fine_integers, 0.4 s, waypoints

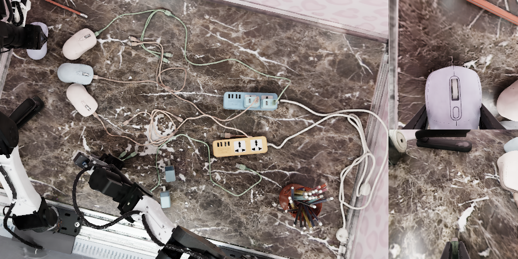R 198 219 21, 29 72 -62, 93 -38 0, 10. L 502 471 37, 22 -11 -97, 16 -98 15, 58. Camera 305 -52 1169, 4 0 -100, 24 -97 1
19770,21884,2112,-20459,-13726,-9826,1000,50189,47148,3668,29809,2670,3231,5839

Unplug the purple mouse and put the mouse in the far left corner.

19753,21889,2101,-20661,-13607,-9902,0,51260,48252,2377,30246,2939,3639,1782
